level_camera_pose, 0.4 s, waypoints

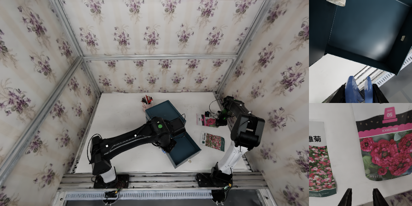R 461 819 493, -2 100 6, 34 -5 94, 27. L 60 673 265, 17 98 10, 75 -6 -66, 32. Camera 889, 0 76 65, 100 0 0
R615705373498600506534495594027 L515668316517598510575494434032

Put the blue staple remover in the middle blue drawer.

R614704373497600506536495593028 L533676321521597511559496419014
